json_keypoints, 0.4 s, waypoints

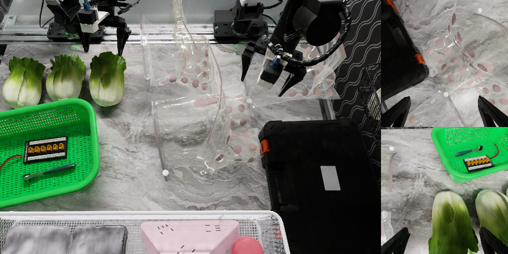R 208 -128 166, 75 -12 -65, -13 -99 4, 92. L 355 290 218, 41 -23 -88, -44 -90 3, 92. Camera 677 113 716, -38 0 -92, 1 100 0
{"right": {"points": [118.0, -113.5, 243.3, 215.6, -72.6, 163.7, 201.3, -183.7, 167.9]}, "left": {"points": [305.8, 317.4, 323.4, 330.9, 239.5, 219.3, 380.0, 340.4, 216.1]}}

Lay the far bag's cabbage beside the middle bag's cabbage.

{"right": {"points": [127.1, -112.6, 260.0, 219.3, -72.3, 173.5, 206.1, -184.5, 181.4]}, "left": {"points": [306.0, 317.5, 323.5, 330.8, 239.1, 219.4, 380.2, 340.9, 216.0]}}
